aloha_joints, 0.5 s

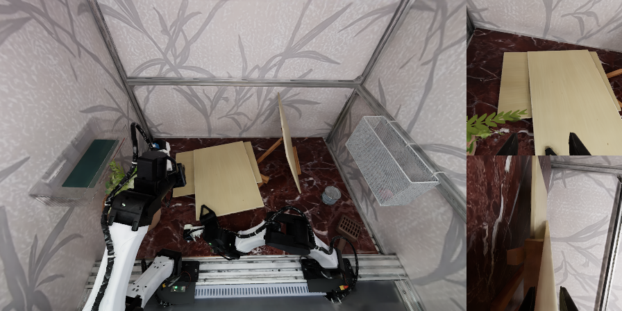R joints 80 133 71 46 55 -83, 228 196 76, 90 40 -15, 10 16 98, 19. L joints -13 51 77 -60 -6 -18, 245 266 350, 83 -8 -56, 4 -98 20, 40. Camera -144 94 876, 65 -3 -76, -2 -100 2
[-0.220, 0.896, 1.352, -1.048, -0.102, -0.313, 0.43, 1.393, 2.328, 1.248, 0.804, 0.958, -1.453, 0.20]

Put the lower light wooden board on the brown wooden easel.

[-0.220, 0.896, 1.352, -1.048, -0.102, -0.313, 0.43, 1.395, 2.330, 1.232, 0.817, 0.969, -1.449, 0.00]
